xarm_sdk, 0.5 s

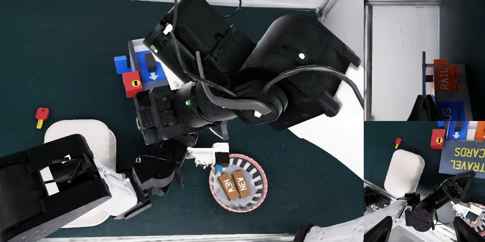R 207 -22 300, 27 35 -90, 36 -90 -24, 80. L 306 -92 120, 88 -47 0, 0 0 -100, 4. Camera 1 2 714, 43 -10 -90, -5 -99 9
right.set_servo_cartesian([207.4, -21.7, 300.2, -164.9, -21.4, 16.0])
right.set_gripper_position(767)
left.set_servo_cartesian([306.5, -91.6, 120.3, -90.0, 0.2, -118.2])
left.set_gripper_position(38)

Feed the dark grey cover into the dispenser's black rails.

right.set_servo_cartesian([207.3, -21.8, 300.2, -165.0, -21.4, 16.0])
right.set_gripper_position(768)
left.set_servo_cartesian([309.2, -90.9, 118.1, -90.0, 0.4, -118.6])
left.set_gripper_position(0)
